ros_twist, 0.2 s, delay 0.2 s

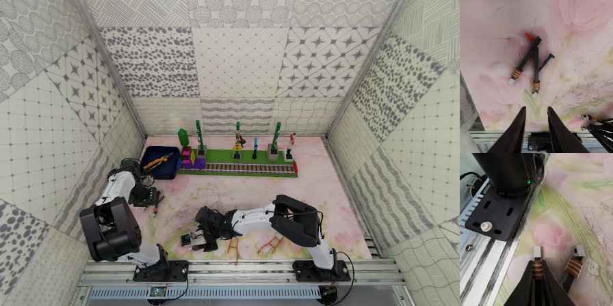R 84 184 18, -23 63 -75, 94 34 0, 15. L 241 394 87, 5 -3 -100, 8 -100 3, 33. Camera -135 44 878, 64 0 -76, 0 -100 0

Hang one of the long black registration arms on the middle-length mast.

right_twist: {linear: {x: 0.120, y: 0.000, z: 0.051}, angular: {x: 0.13, y: 0.23, z: -0.67}}
right_gripper: {position: 0.000}
left_twist: {linear: {x: 0.000, y: 0.000, z: 0.000}, angular: {x: 0.00, y: 0.00, z: 0.00}}
left_gripper: {position: 0.033}
